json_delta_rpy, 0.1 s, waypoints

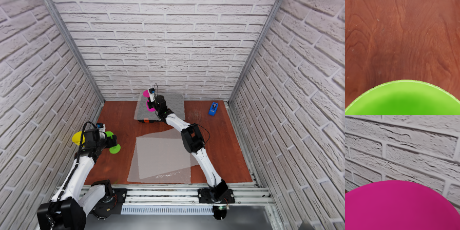R 602 117 210, 82 57 -8, 58 -82 1, 12. L 291 353 137, 72 11 -69, 16 -99 0, 94. Camera -123 -50 891, 63 -1 -78, 0 -100 1

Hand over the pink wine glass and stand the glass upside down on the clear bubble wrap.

{"right": {"position": {"x": 0.2, "y": 0.0, "z": -4.2}, "rotation": {"roll": -0.1, "pitch": 0.5, "yaw": 0.0}, "grip": 0.00}, "left": {"position": {"x": 0.3, "y": 0.1, "z": 1.7}, "grip": 0.99}}
